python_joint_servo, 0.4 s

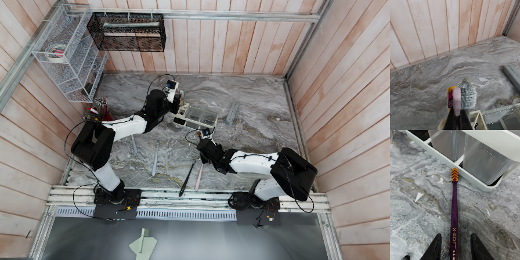R joints 56 77 29 -5 25 28, 226 -87 49, 65 23 -73, 35 -94 1, 35. L joints -30 97 55 23 1 -2, 437 53 172, 81 -48 -34, -51 -86 3, 4. Camera -198 -47 961, 50 2 -87, 3 -100 0
right.servo_j([0.981, 1.340, 0.507, -0.081, 0.441, 0.485])
right.gripper.move(0.035)
left.servo_j([-0.522, 1.700, 0.956, 0.398, 0.017, -0.031])
left.gripper.move(0.004)

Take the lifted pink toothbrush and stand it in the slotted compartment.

right.servo_j([0.980, 1.415, 0.443, 0.086, 0.444, 0.481])
left.servo_j([-0.532, 1.732, 0.895, 0.506, 0.000, -0.046])
left.gripper.move(0.000)
